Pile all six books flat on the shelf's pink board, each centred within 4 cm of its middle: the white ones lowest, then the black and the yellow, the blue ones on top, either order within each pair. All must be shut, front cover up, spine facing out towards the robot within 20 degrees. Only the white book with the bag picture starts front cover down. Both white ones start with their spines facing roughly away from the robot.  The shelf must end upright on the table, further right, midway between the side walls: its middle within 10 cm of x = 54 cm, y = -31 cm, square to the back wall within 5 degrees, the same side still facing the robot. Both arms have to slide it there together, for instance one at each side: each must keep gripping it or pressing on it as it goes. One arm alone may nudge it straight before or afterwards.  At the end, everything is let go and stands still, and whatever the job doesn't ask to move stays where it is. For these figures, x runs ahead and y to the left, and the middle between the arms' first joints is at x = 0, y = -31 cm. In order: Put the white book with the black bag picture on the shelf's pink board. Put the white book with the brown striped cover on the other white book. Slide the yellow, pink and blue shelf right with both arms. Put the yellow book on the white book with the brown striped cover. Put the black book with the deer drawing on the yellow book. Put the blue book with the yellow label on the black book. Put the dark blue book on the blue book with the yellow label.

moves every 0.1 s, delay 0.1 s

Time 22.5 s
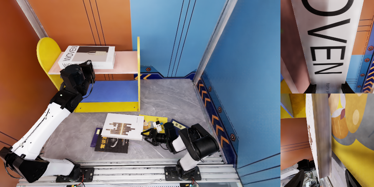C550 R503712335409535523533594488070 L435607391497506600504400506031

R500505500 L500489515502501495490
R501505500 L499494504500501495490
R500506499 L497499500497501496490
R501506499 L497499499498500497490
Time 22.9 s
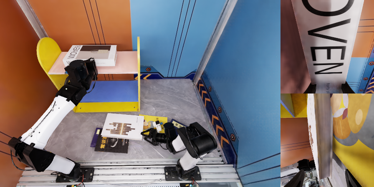C550 R503712335409534523532594489070 L436609397497509600502400509031

R501505499 L497497499
R501505499 L498496499
R501505499 L498496499
R501505499 L497495499
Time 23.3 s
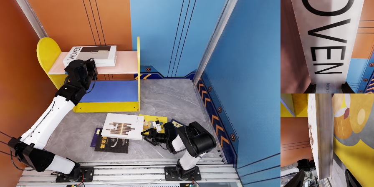C550 R503711335409533523532594491070 L436609397497510599499401510031

R501505499 L498495499
R501505499 L498496500
R501505499 L498496500
R501505499 L498497500
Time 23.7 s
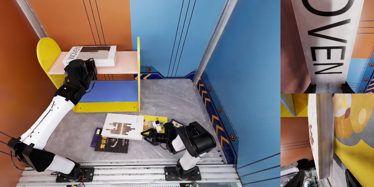C550 R503711335409533523532594492070 L436609397498511599500401511031

R501505499 L499497500
R501505499 L499497500
R501505499 L500497500
R501505499 L500497500
R501505499 L500497500
R501505499 L500498500
R501505499 L500498500
R501505499
R501505499
R501505499
R501505499
R501505499
R501505499
R501505499
R501505499
R501505499
R501505499
R501505499
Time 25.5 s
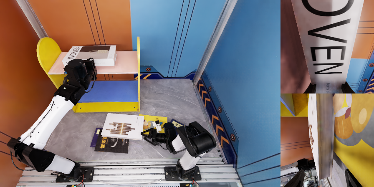C550 R503711335409533523532594492070 L435609397498510599499401510031

R501505499
R501505499
R492504501498501500500 L500499501496500501514
R484502504499501501500 L500498502493500501500
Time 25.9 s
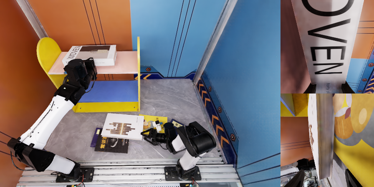C550 R503711335408533523532594492070 L435608397498510599499400510033

R477501506498501502500 L500499503489500500520
R475500509497502503500 L499507502485500501511
R476499510497503504500 L499520456485500501506
R476498511497503504500 L500529410486500501500
